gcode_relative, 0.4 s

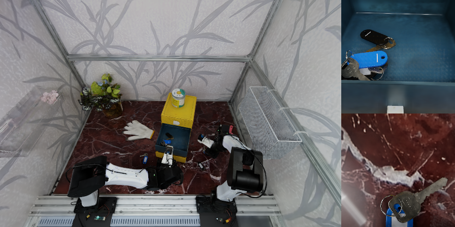R 281 -308 28, 20 25 -95, 79 -61 0, 38. L 221 -68 114, 90 -19 -39, -21 -98 -1, 12. Camera -122 -65 887, 64 -1 -77, 0 -100 1

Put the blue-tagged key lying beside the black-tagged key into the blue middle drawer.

T1 G91 G1 X-1.7 Y-0.4 Z-12.5 A0.0 B0.0 C0.0 S37.0
T2 G91 G1 X0.0 Y0.0 Z0.0 A0.0 B0.0 C0.0 S0.0
